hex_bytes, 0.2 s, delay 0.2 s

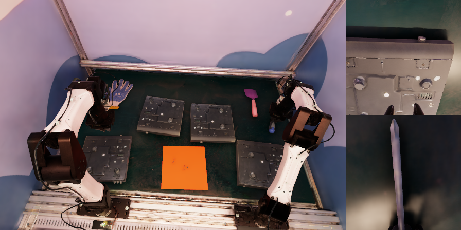R 539 837 523, 0 100 1, 91 0 -42, 18. L -269 710 392, 1 100 -2, 100 -1 5, 19. Camera 851, 1 84 55, 100 -2 0

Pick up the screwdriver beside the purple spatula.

8047FF7FC800800800FFF800800800800800800CDC
